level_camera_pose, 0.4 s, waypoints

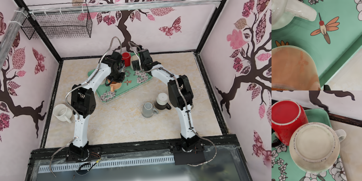R 14 830 703, -26 64 73, 94 0 34, 92. L -124 853 559, 16 97 17, 94 -10 -32, 9. Camera 956, -2 87 49, 100 2 0
R503708426474564573594500534092 L469713390516597517594490468009

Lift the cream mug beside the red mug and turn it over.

R503708426474564573594500534093 L467717385513599508594490469001
